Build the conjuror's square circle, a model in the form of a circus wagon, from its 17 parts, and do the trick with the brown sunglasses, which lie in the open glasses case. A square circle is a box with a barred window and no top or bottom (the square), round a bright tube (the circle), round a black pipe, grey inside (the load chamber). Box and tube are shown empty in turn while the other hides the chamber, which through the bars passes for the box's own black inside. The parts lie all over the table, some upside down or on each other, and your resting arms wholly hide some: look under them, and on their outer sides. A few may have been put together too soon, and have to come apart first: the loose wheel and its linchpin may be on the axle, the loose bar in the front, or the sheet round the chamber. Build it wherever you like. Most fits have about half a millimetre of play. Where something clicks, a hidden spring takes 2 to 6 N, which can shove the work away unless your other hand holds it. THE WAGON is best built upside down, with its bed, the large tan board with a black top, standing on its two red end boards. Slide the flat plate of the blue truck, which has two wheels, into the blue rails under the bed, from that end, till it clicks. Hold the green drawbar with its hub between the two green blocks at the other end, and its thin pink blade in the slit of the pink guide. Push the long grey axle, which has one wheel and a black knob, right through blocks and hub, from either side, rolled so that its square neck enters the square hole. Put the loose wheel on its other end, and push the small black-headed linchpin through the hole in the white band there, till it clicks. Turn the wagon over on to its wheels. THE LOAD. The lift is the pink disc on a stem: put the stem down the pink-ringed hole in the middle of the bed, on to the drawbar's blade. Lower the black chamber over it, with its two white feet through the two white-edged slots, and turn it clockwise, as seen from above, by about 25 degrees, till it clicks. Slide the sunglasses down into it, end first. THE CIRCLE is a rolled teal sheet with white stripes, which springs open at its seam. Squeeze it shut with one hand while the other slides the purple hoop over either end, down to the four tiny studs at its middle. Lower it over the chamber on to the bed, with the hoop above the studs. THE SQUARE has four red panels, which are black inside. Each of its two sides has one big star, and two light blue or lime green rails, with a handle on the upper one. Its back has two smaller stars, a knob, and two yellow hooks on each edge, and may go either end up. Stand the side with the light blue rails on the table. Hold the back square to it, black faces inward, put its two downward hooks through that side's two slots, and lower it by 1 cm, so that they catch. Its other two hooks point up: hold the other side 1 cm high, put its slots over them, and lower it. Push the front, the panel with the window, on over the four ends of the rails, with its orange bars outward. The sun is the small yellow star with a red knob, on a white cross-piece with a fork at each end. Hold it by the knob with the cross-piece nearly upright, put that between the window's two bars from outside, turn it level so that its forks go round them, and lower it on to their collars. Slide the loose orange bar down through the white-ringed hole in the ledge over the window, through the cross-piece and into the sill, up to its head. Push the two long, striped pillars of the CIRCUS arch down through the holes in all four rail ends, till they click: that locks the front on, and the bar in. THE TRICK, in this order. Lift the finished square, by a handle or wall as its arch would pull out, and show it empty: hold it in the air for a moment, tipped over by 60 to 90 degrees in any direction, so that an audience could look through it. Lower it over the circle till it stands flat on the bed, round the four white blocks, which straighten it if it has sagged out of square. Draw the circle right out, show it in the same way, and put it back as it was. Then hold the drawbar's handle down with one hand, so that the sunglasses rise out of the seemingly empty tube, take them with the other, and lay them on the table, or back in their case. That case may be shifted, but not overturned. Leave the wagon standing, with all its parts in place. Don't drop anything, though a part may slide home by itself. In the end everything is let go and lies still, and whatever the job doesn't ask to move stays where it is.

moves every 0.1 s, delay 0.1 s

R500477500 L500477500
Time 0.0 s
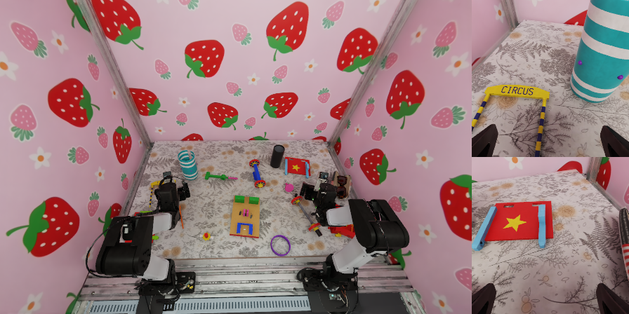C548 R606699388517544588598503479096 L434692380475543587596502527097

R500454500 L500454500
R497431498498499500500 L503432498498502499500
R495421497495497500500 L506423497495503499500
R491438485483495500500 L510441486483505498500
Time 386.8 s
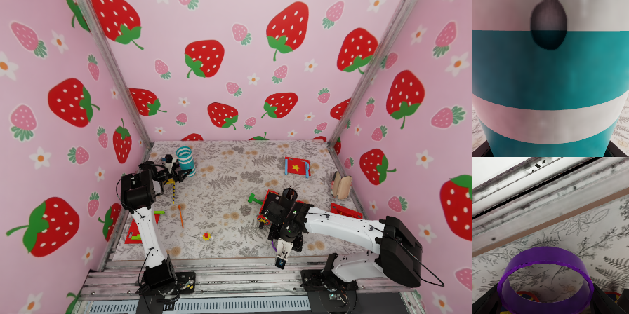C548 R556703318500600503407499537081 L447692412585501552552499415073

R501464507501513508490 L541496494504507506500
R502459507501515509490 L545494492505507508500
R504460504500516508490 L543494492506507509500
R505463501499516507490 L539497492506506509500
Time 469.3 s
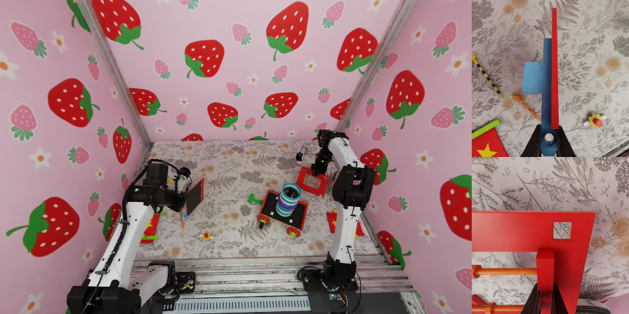C548 R609696400502600501546498589012 L457668349524585546588501452014

R490523511
R490520510
R491519510
R492519510
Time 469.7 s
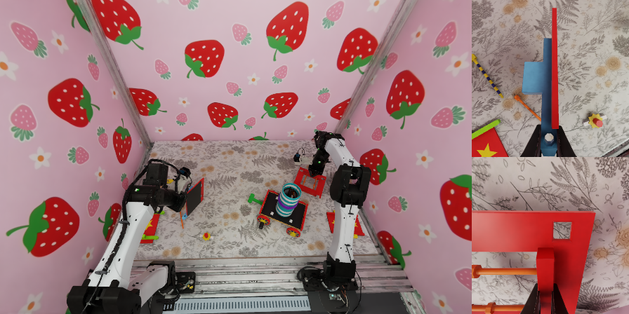C548 R607700402502600500547499588012 L457668349524585546588501452014

R492519510
R492520510
R492517508
R493515506
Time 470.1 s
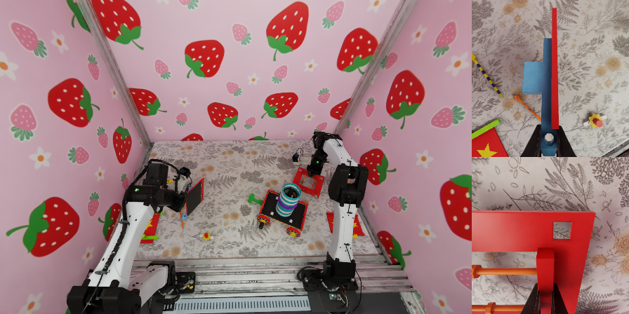C548 R606702403502600500547499588012 L457668349524585546588501452014

R494513505
R495512505
R495513505
R495511504
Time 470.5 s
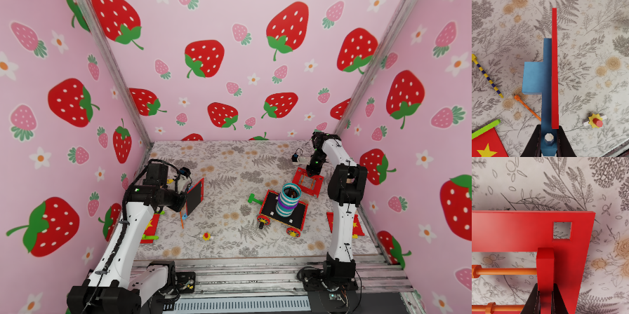C548 R606703404502600500547499588012 L457668349524585546588501452014

R497507502
R499502501
hold
hold
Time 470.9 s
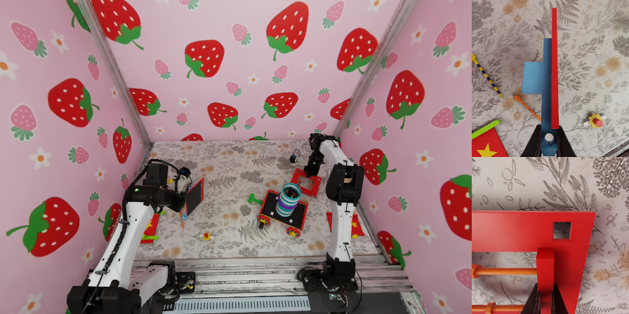C548 R605706405502600500547499588012 L457668349524585546588501452014

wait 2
R501504499
R501508499
R501512499
R501514497
R501513497498501500490
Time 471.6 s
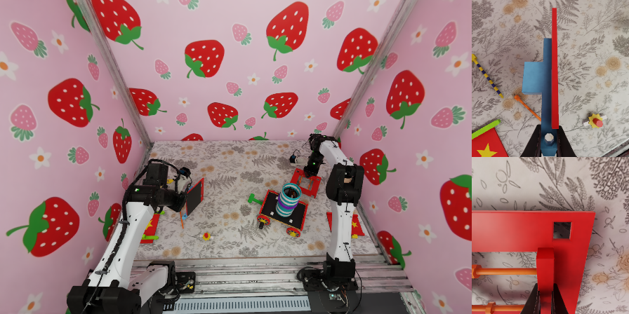C548 R605708406502600501547498588012 L457668349524585546588501452014

R501511497
R501512497
R501515496
R501515495
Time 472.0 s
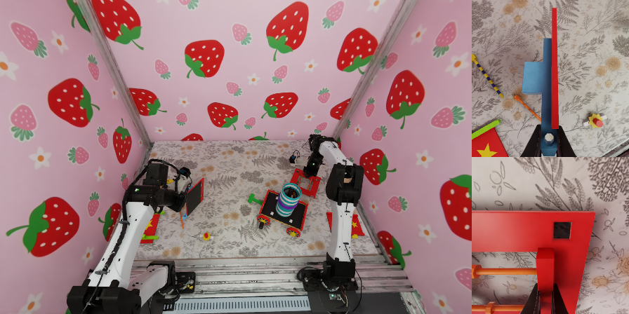C548 R605708406503600502547497588012 L457668349524585546588501452014

R501514494497500500490
R501511495
R501509495
R501508495
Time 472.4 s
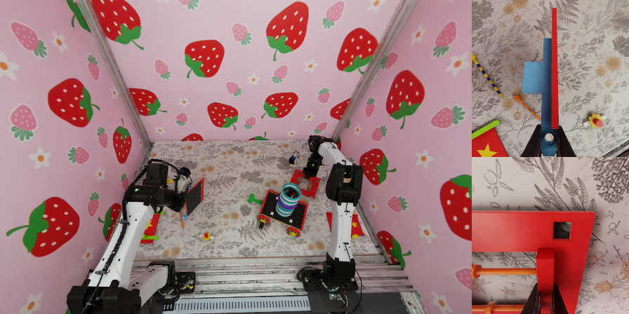C548 R605710406503600502547497588012 L457668349524585546588501452014

R501508495
R501508495
R501506496
R501503498
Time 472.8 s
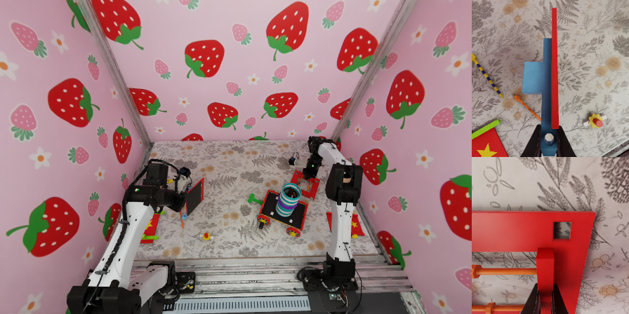C548 R605711405502600500547499588012 L457668349524585546588501452014

hold
hold
R501501499500500500530
R501501499500500500530
R500500499500500500523
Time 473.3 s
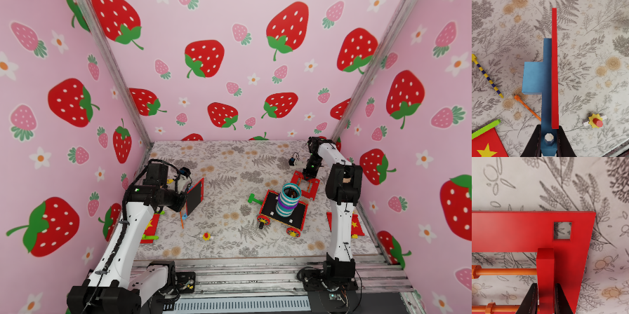C548 R605712405502600499547500588029 L457668349524585546588501452014

R500498501
R500497502
R501497502
R500493502
R500489502
R499476502
R500463502
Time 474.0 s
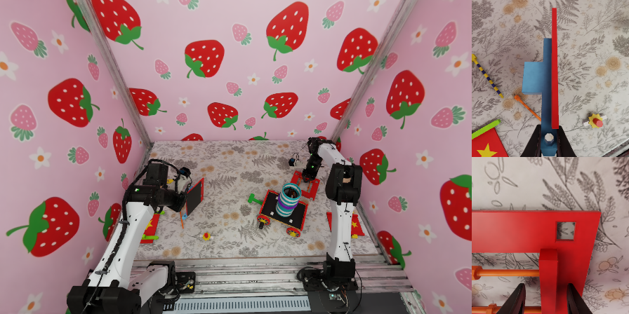C548 R605711405502600499547500588040 L457668349524585546588501452014

R500469500
R500481496
R500494492497500500500
R500495494
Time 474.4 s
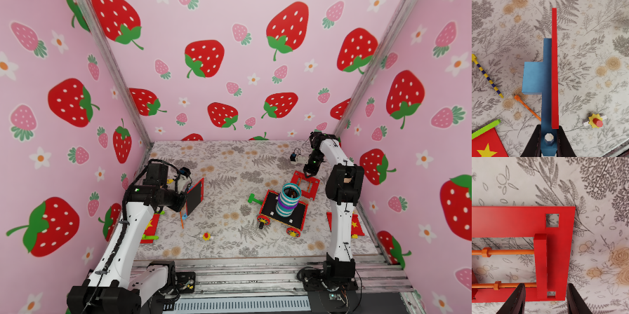C548 R605704406502600501547498588040 L457668349524585546588501452014

R500495497
R500495498
R500495498
R500495500
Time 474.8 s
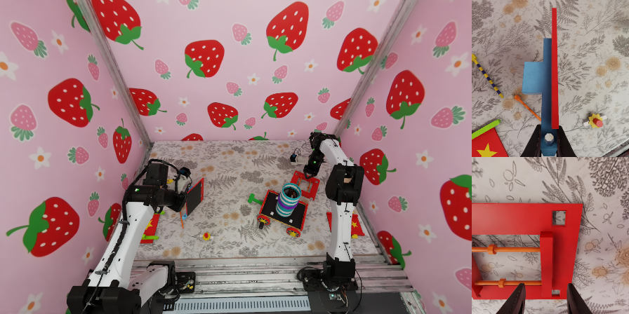C548 R605704405502600499547500588040 L457668349524585546588501452014

R500495501
R500495502
R501496502
R501496502
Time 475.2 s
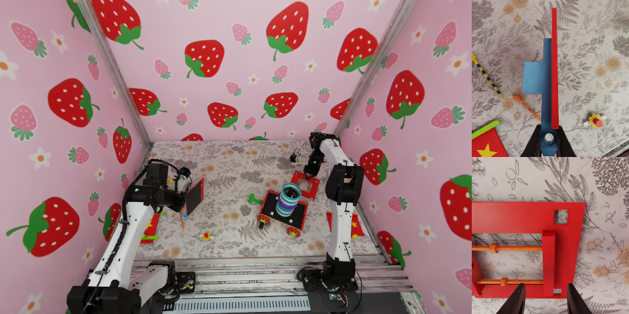C548 R605704405502600499547500588040 L457668349524585546588501452014

R500497501
R500497501
R500498501
R501498501
R500498501
R500498501
R500498501
R501498501
R501498501
R500498501
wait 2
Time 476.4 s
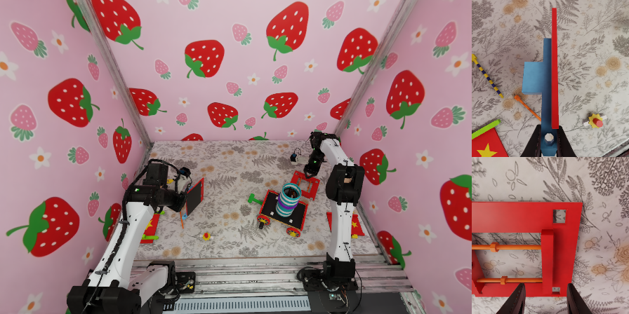C548 R605703405502600499547499588040 L457668349524585546588501452014

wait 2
R507497487503506502500
R513495474505513503500
R512494473505513504500
R515491478509517505500
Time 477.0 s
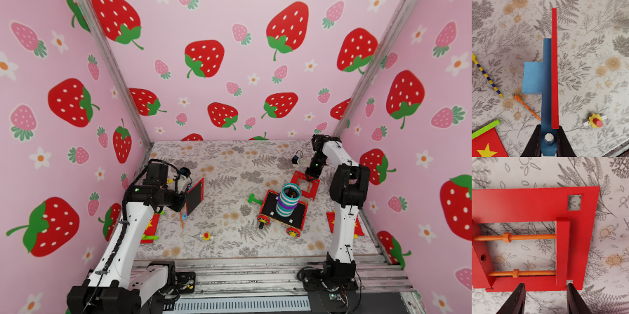C548 R606702398502600500552499585040 L457668349524585546588501452014

R514496479511518506500
R508503478507515506500
R509501478508516506500
R510499478510517507500
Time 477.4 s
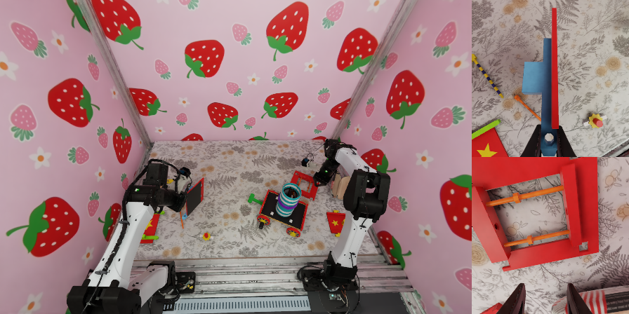C548 R612698389501600508566493575040 L457668349524585546588501452014

R507502478507514506500
R510501477508516507500
R511502476509517507500
R507506478507514507500
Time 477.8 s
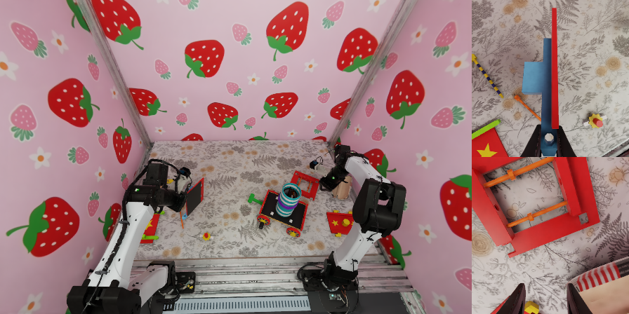C548 R616696380499599517577490563040 L457668349524585546588501452014

R510504476507516507507
R511505476509517507507
R507507479507514507500
R510507476507515507500
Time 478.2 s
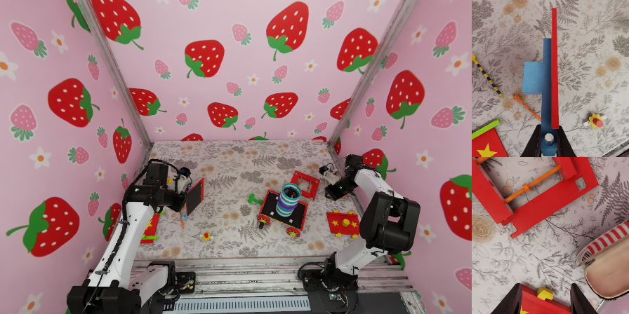C548 R620696370499597524587489548047 L457668349524585546588501452014

R510508476509516507500
R507510478507513507500
R509510475508515506505
R511510477509515507505
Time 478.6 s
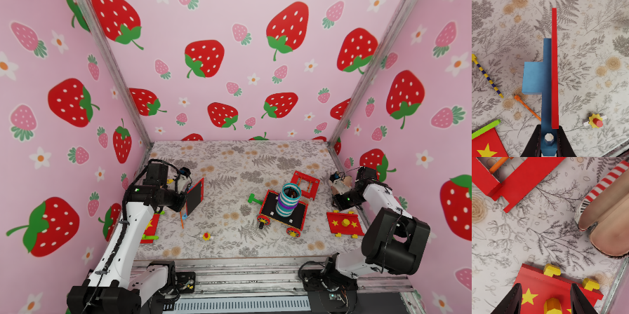C548 R625696360500595531594490531048 L457668349524585546588501452014

R507512478507513507500
R509511478508513507500
R507511481508512506500
R507512479508512506500
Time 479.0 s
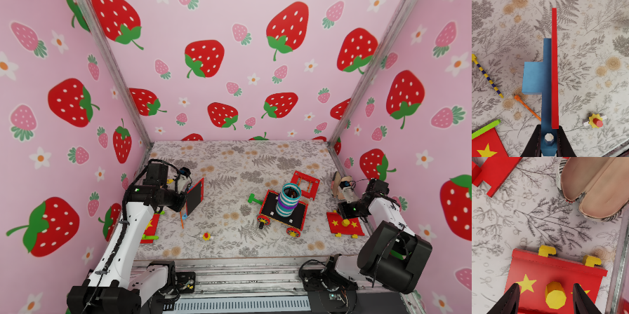C548 R630698350503592538599492513051 L457668349524585546588501452014

R504509488506508505500
R502508492506506505500
R501508493505505505500
R502509490505505505500
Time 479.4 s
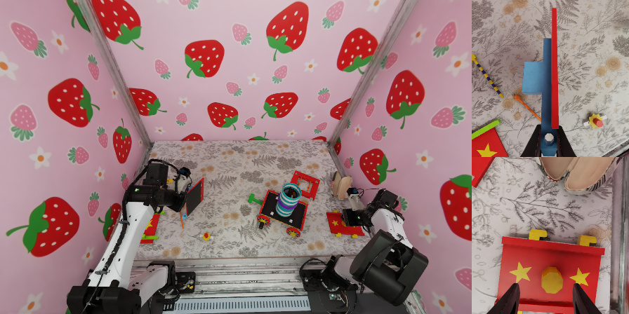C548 R632699345505591542600493503051 L457668349524585546588501452014

R501508491504504505500
R499508494504503505500
R498509495503502504500
R498509495503502504500
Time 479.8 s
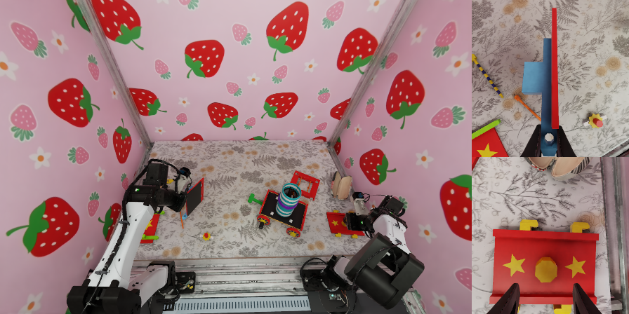C548 R634700341506589544600495496051 L457668349524585546588501452014

R499508494503502504500
R499508495503501504500
R497507498503500503500
R495507501502498503500
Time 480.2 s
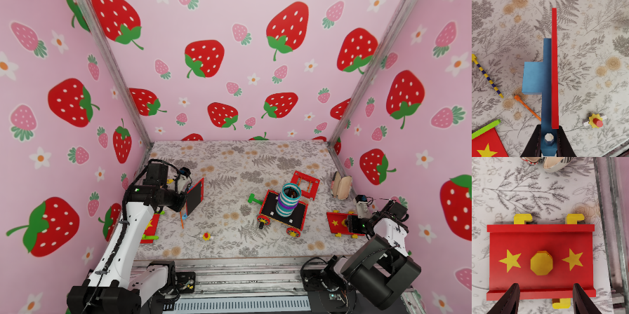C548 R635700339507589546600496491051 L457668349524585546588501452014

R495506502502497502500
R495506503501497503500
R496507502501497502500
R496506502501498502500
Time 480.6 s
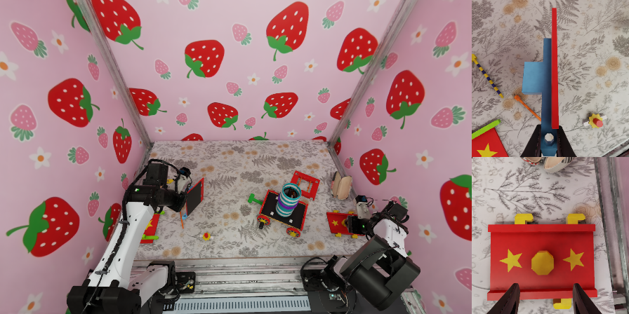C548 R635701339507588547600497492051 L457668349524585546588501452014

R497506501
R499503501
hold
hold
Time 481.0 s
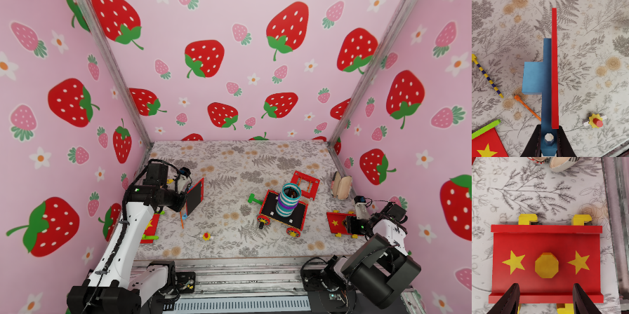C548 R634702340505588548600498493051 L457668349524585546588501452014

hold
hold
R500505502500500500505
R500511506500500500505
R500515508
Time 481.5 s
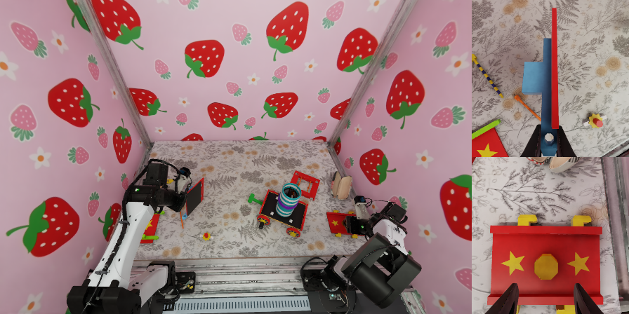C548 R634703340505588548600498493055 L457668349524585546588501452014

R501514509
R502508509
R502506509
R502506508
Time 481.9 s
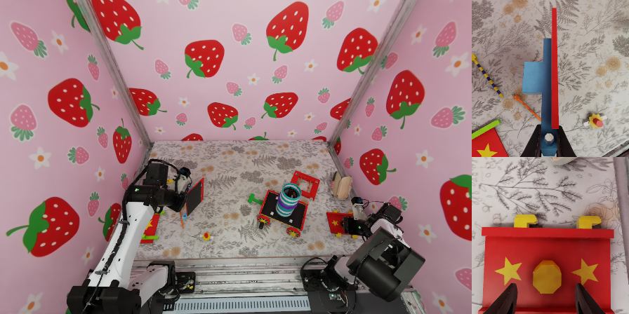C548 R634707342504588548600499494056 L457668349524585546588501452014

R501507507
R501508506
R502508506
R502506504
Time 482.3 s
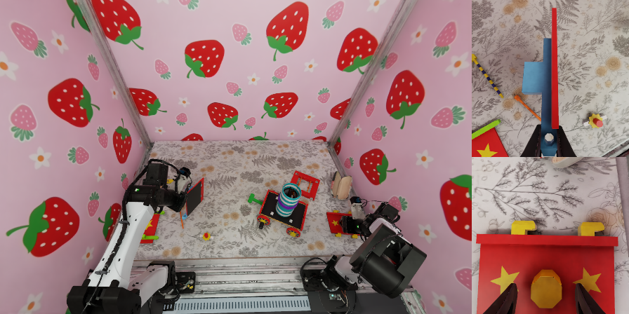C548 R634709343503587548600499494056 L457668349524585546588501452014

R502503503
R501501502
hold
hold
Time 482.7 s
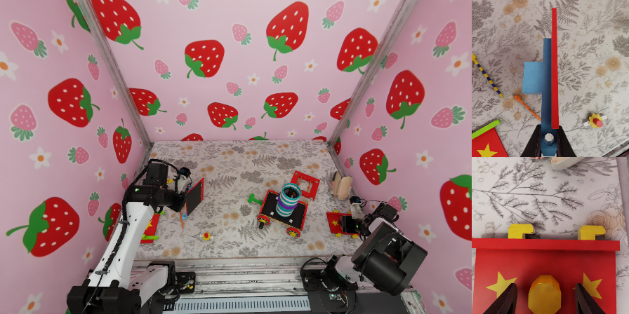C548 R634710344504587549600499494056 L457668349524585546588501452014

hold
hold
hold
hold
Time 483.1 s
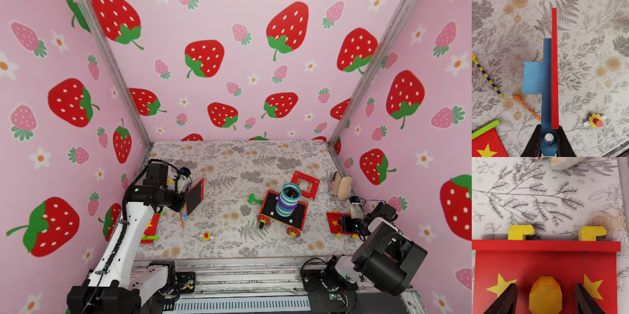C548 R634710344505587548600499493056 L457668349524585546588501452014

hold
hold
R500500500500500501460
R500500500500500501460
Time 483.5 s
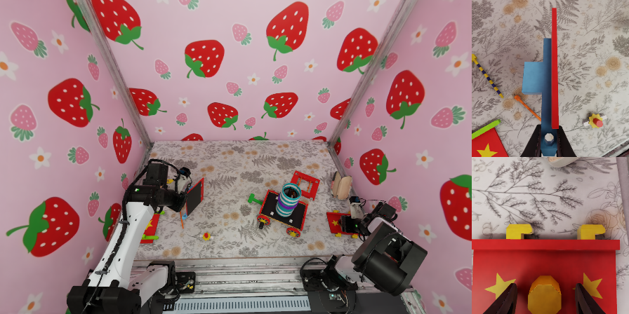C548 R635711344505588548600498493047 L457668349524585546588501452014

R500500500500500501462
R500499500500500500475
R500499500500500500475
R500500500500500500475
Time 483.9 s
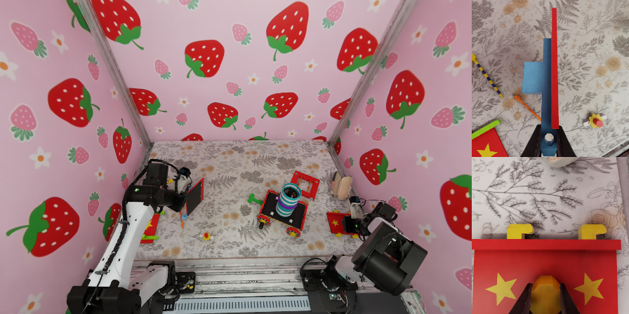C548 R634711344505588548600498493026 L457668349524585546588501452014

R500495500501499500490
R500490501
R499479501
R500468501
R502470502
R503477504503499498490
R502487503
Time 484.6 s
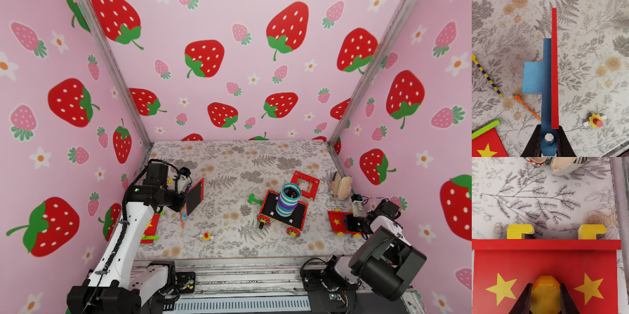C548 R634706344504588547600500493026 L457668349524585546588501452014

R502491503
R504490505503499498490
R505489506504499498490
R505489506504499498490
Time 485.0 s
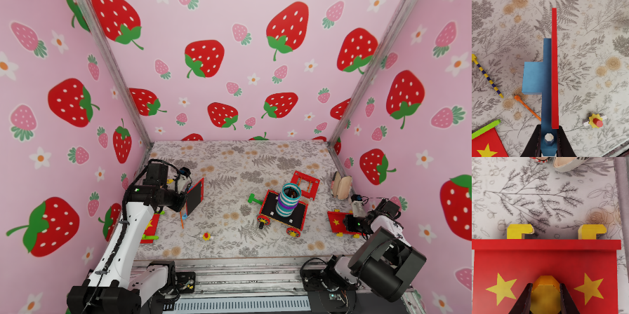C548 R633705343503589545600501493026 L457668349524585546588501452014

R504490506504498498490
R502493504503498498490
R500497502
hold
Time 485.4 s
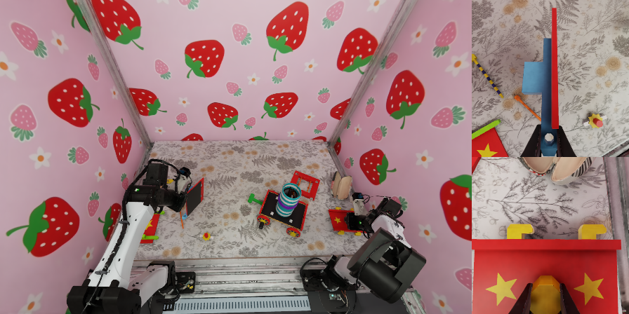C548 R634703344504588548600499494026 L457668349524585546588501452014

hold
hold
hold
L506503504502494499490
L511505508504489499490
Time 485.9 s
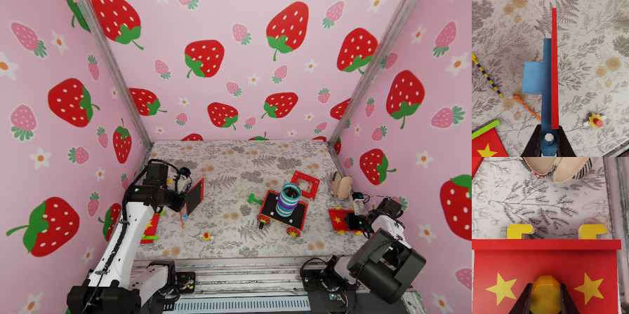C548 R634703344504587549600499495026 L457668349524585546588501453014

L514507510506485499490
L513510510505482498490
L509509512505479498490
L507508514506479498490
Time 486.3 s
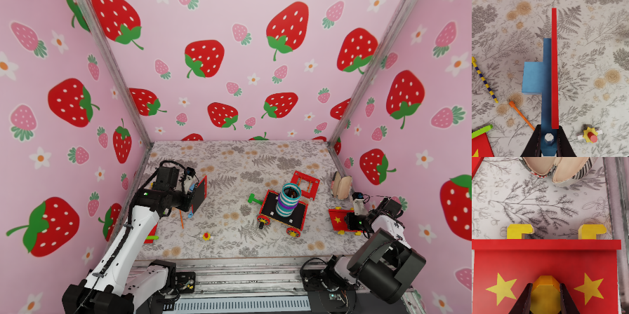C548 R634703344504587549600499495026 L463669351520583552592502461014

L506507513506480498490
L504508512506481498490
L503508511505482499490
L503508511505483499490
